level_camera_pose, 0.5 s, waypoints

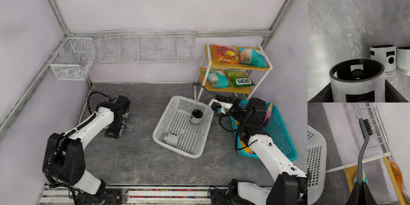R 301 576 502, -43 13 89, 33 -90 29, 8. L -224 734 414, -28 94 19, 13 -16 98, 67. Camera 852, -1 78 63, 100 2 0
R575644375457513589533410529008 L444683353472594519513484598067

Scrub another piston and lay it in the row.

R575644375457513589534410529000 L441689345469595503509500600050
